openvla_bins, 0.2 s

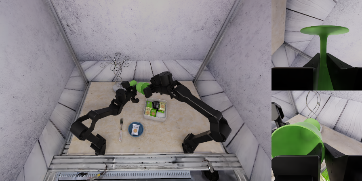R 91 -31 784, -54 -17 82, 78 -45 43, 1. L 2 -31 860, 55 -63 56, -44 -78 -44, 9. Camera 878, 0 -66 -75

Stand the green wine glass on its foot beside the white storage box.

129 127 129 129 129 129 0 128 128 128 128 129 128 117
